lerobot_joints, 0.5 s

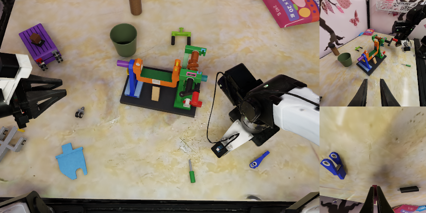R joints 30 86 52 -55 14 -97, 228 -217 57, 14 -21 -97, 80 60 -2, 8. L joints 21 66 51 -56 72 68, 250 230 233, 44 -85 -30, -88 -47 1, 24. Camera -2 12 712, 41 1 -91, 1 -100 -1
{"right_j1.pos": 30.2, "right_j2.pos": 85.9, "right_j3.pos": 51.9, "right_j4.pos": -55.3, "right_j5.pos": 14.1, "right_j6.pos": -96.9, "right_grip.pos": 9, "left_j1.pos": 20.8, "left_j2.pos": 65.8, "left_j3.pos": 51.3, "left_j4.pos": -55.7, "left_j5.pos": 72.0, "left_j6.pos": 68.4, "left_grip.pos": 26}

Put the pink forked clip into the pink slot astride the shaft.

{"right_j1.pos": 30.3, "right_j2.pos": 85.0, "right_j3.pos": 53.0, "right_j4.pos": -55.9, "right_j5.pos": 14.6, "right_j6.pos": -96.7, "right_grip.pos": 0, "left_j1.pos": 20.8, "left_j2.pos": 65.8, "left_j3.pos": 51.3, "left_j4.pos": -55.7, "left_j5.pos": 72.0, "left_j6.pos": 68.4, "left_grip.pos": 25}
